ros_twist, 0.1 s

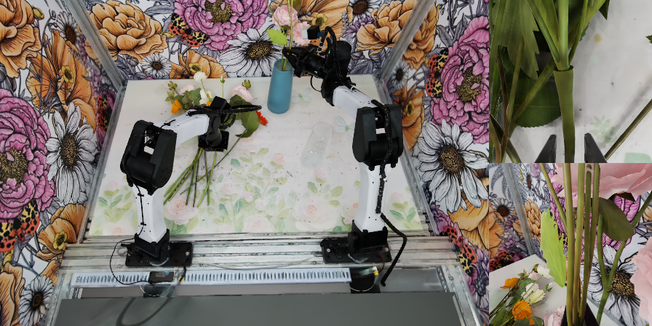R 594 -113 275, 60 80 3, 80 -60 -9, 6. L 379 138 27, 19 -2 -98, -10 -99 0, 24. Camera -160 22 888, 48 1 -88, -1 -100 -2

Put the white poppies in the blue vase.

right_twist: {linear: {x: 0.006, y: 0.001, z: -0.026}, angular: {x: 0.03, y: 0.09, z: 0.00}}
right_gripper: {position: 0.000}
left_twist: {linear: {x: -0.001, y: -0.006, z: 0.002}, angular: {x: 0.03, y: -0.04, z: -0.05}}
left_gripper: {position: 0.018}
